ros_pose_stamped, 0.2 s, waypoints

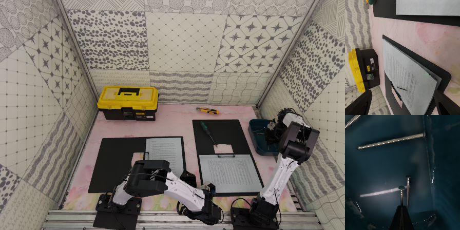R 406 -482 32, 3 -1 -100, -17 -99 1, 2. L 111 8 84, 82 15 -55, -53 -14 -84, 88. Camera -208 67 902, 66 4 -75, 8 -100 3
right_pose: {position: {x: 0.4065, y: -0.4821, z: 0.0319}, orientation: {x: 0.996, y: -0.083, z: 0.014, w: 0.006}}
right_gripper: {position: 0.0021}
left_pose: {position: {x: 0.1113, y: 0.0077, z: 0.0843}, orientation: {x: -0.688, y: 0.548, z: -0.313, w: 0.358}}
left_gripper: {position: 0.0884}

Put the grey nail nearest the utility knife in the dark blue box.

right_pose: {position: {x: 0.4092, y: -0.4806, z: 0.0358}, orientation: {x: 0.996, y: -0.083, z: 0.021, w: 0.003}}
right_gripper: {position: 0.0000}
left_pose: {position: {x: 0.1114, y: 0.0075, z: 0.0853}, orientation: {x: -0.685, y: 0.551, z: -0.313, w: 0.360}}
left_gripper: {position: 0.0882}
